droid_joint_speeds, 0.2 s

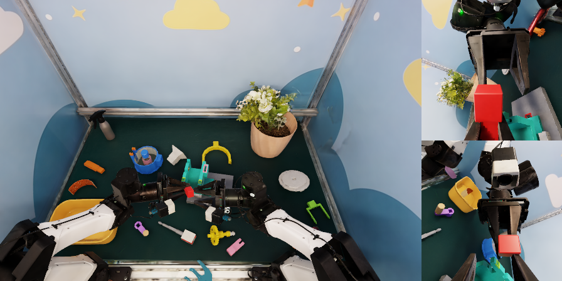R joints 32 69 26 35 -54 -65, 204 -24 219, 8 99 -9, 54 3 84, 43. L joints -31 75 29 41 50 64, 231 17 222, 14 -99 -7, -50 -1 -87, 17. Camera -117 -63 898, 63 0 -77, 0 -100 0

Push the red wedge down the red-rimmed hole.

[0.10, 0.06, 0.03, 0.05, 0.11, 0.01, 0.55, 0.00, 0.00, 0.00, 0.00, 0.00, 0.00, 1.00]
